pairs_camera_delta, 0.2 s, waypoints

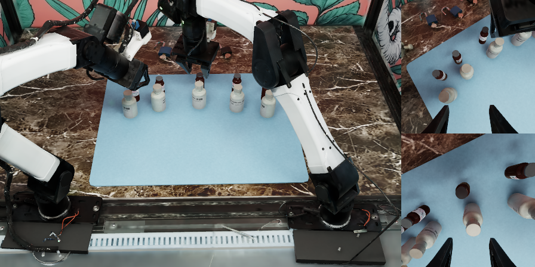R -8 -161 1188, 5 56 83, 93 28 -24, 44. L -152 -134 1097, 36 15 92, 83 40 -39, 49. Camera 862, 0 -69 -72

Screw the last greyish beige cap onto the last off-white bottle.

R: position x=+9 y=+1 z=-4 rotation rx=-1.9 ry=+1.0 rz=-0.9 grip=-1 | L: position x=+0 y=+0 z=+0 grip=-1
